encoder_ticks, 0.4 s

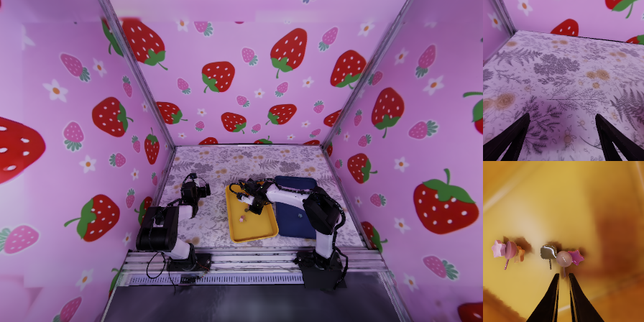R joints 49 112 74 -45 -4 -19, 249 -14 26, 5 15 -99, 92 -40 -1, 15. L joints 0 89 24 34 -1 -4, 383 305 64, 86 1 -51, 5 -100 7, 93. Camera -105 60 889, 63 0 -78, -1 -100 0
2602,3318,2894,1541,2003,1832,15,2050,3056,2326,2433,2037,1997,93

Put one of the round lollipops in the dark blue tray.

2604,3329,2882,1568,2003,1833,15,2050,3056,2326,2433,2037,1997,93
